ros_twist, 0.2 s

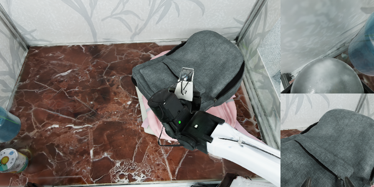R 311 -179 242, 87 -34 -36, -32 -94 12, 43. L 144 547 109, 35 59 -73, 86 -51 0, 74. Camera -7 -26 789, 48 0 -87, -4 -100 -2

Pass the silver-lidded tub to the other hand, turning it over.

right_twist: {linear: {x: 0.029, y: 0.052, z: 0.004}, angular: {x: -0.12, y: 0.28, z: 0.33}}
right_gripper: {position: 0.046}
left_twist: {linear: {x: -0.073, y: -0.017, z: 0.079}, angular: {x: 0.26, y: -0.14, z: 0.23}}
left_gripper: {position: 0.069}
